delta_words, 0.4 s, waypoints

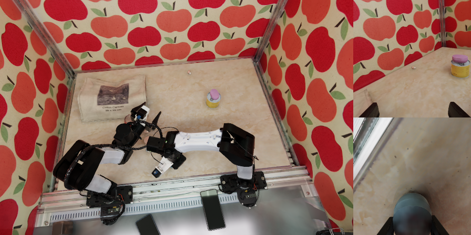R -30 945 277, 0 100 1, -72 0 69, 40. L -128 801 478, 52 -3 85, 84 19 -51, 77. Camera 977, -2 88 48, 100 2 0

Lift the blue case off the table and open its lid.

R up 35 cw 1 close 7 L right 4 up 2 near 8 tipnear 1 cw 3 open 1
